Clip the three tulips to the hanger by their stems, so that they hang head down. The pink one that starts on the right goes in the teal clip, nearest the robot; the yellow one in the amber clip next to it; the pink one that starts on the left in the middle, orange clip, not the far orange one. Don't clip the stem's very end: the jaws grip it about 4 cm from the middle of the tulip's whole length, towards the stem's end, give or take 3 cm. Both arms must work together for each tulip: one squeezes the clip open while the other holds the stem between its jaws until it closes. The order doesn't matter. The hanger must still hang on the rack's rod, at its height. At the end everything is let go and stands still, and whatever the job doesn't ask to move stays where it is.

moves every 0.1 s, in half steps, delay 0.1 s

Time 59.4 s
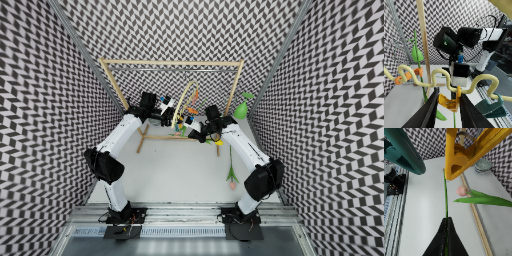C551 R491636342425565508515506599004 L485610347598517487489487401035

R501440526520498504497 L504508499498496501500
R502446517521500508497 L507506499497492500500
R500442518523500511497 L512504495498486501500
R497438524526502512497 L518500490497480503500
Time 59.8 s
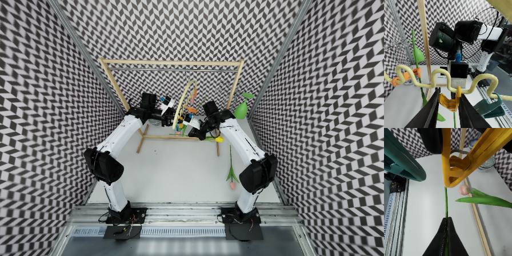C551 R492637342427568504514509599004 L486611348598516489491488401034

R495438525527502513497 L516500491497482503500
R492436528529502515497 L517500495497484503500
R491436526529500515497 L520500496496486501500
R489438523526500514497 L518500490498500501491
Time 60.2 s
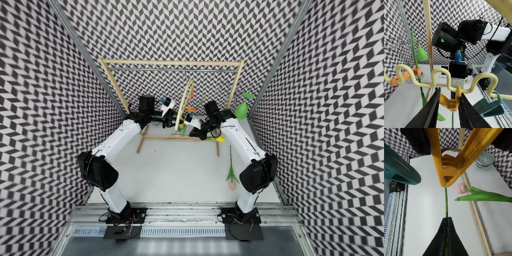C551 R493635344427568508516506599004 L488612348599516497498488401033

R488446516523498514497 L512500484500516503491
R492466507514498509497 L502500487503516503489
R494486500505498506497 L501504489504512502493
R496500498 L497508481506508500489
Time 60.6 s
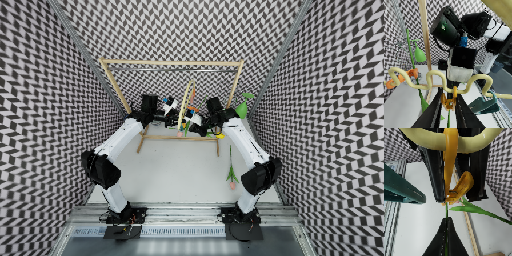C551 R492628345424563514516497599004 L490611347598517492493489401021

R497506497 L498504483507504499492
R500508497 L497506484504504499490
R500510497 L495506483500502500491
R500510497 L494506484496500501493
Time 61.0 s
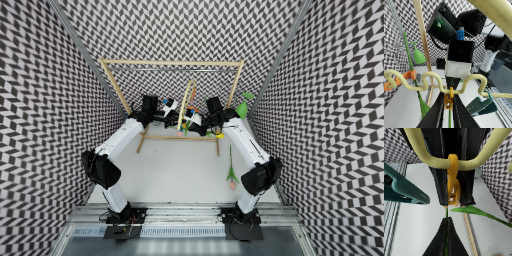C551 R492628345423562514515497599004 L490612347598516491492493401016

R502510499 L494506484496500501493
R502510499 L494504487494500502493
R502510499 L495504488
R502510499 L495504488494500502490
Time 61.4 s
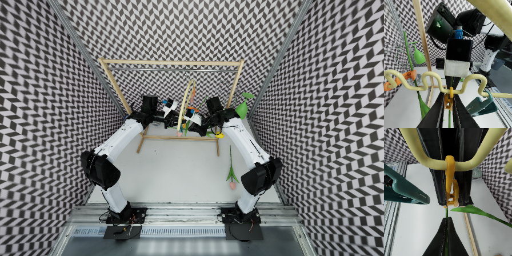C551 R492628345423562514515497599004 L489612346598516491492494401016

R500506500 L495504488494500502490
R500504500 L496506490
L498506494
L500508497
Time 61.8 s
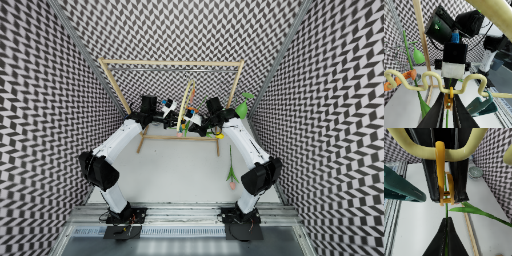C551 R492629345423563513515498599004 L489611345598516491492493401016

L502508499
L500508500
L500508500
L501506502
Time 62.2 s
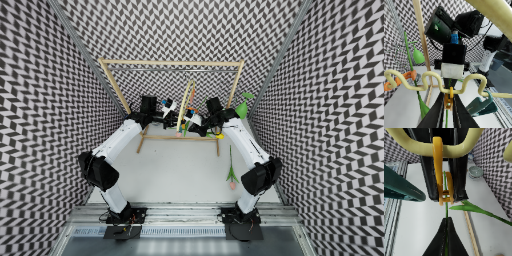C551 R492629345423563513515498599004 L489611345598516491492493401016

L501508502
L501506502
L501506502
L501506502
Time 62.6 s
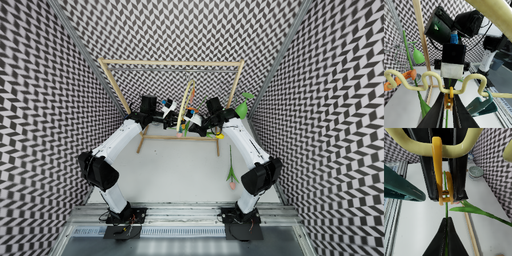C551 R492629345423563513515498599004 L489611345598516491492493401016

L501506502
L501506502
L501506502
L501506502
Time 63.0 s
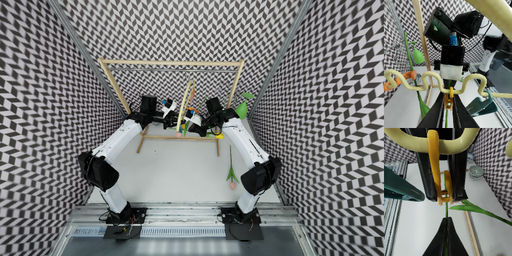C551 R492629345423563513515499599004 L489611345598516491492493401016

L501506502
L501506502
L501506502
L501506502
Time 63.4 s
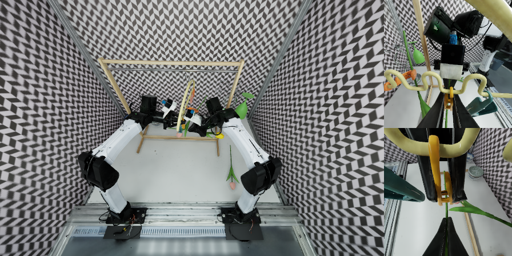C551 R492629345423563513515498599004 L489611345598516491492493401016

L501506502
R497498500 L501506502
R494494500 L501506502
R489486499 L500504500
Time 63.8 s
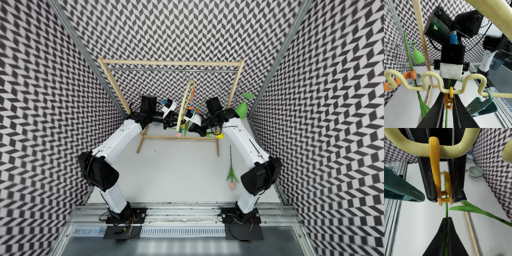C551 R492628346423562513515497599004 L489611345598516491492493401016

R485480498 L501506502
R486476496 L501504502
R493476495 L501504502
R499480496495502497497 L501504502
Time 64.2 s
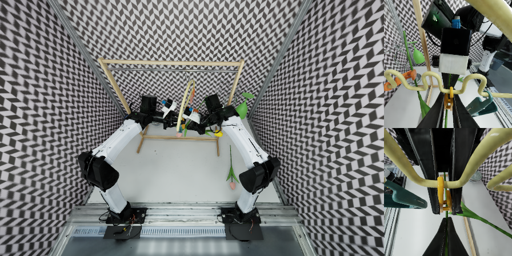C551 R490623346422561513514496599004 L489611345598516491492493401016

R502484496495502497497 L501504502
R503494495493502495497 L501504502
R502500493493502495497 L501504502
R502506496495502497497 L500504500
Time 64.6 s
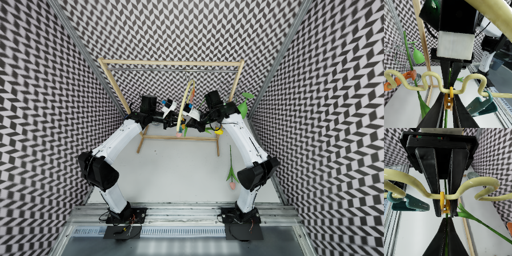C551 R490620346422561513514496599004 L489611345598516491492493401016

R502508496496502495497 L501504502
R500508497 L501504502
R502508499 L501504502
R500506500 L500504500
